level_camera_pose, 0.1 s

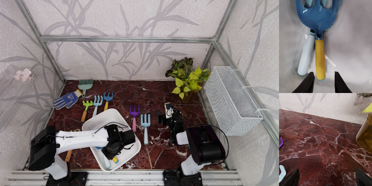R 186 802 513, -16 36 92, 97 -11 21, 94. L -138 814 255, -15 99 7, 69 5 72, 35. Camera 884, 1 77 64, 100 -1 0
R546701378484536592597489521094 L466703314485599507569505572035

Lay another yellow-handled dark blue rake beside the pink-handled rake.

R546700378 L466704313485599505569507572036
